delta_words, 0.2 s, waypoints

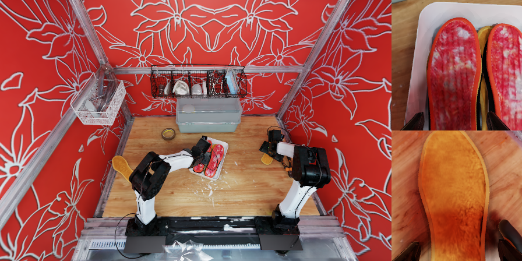R 477 868 542, 33 86 40, 77 0 -63, 82. L 34 831 503, 20 80 57, 94 0 -33, 64. Camera 886, 0 77 64, 100 0 0

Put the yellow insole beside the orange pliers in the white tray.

R left 3 down 20 near 7 tipnear 1 ccw 1 tipleft 1 open 1 L left 8 up 1 near 7 tipnear 3 cw 1 tipleft 2 open 1
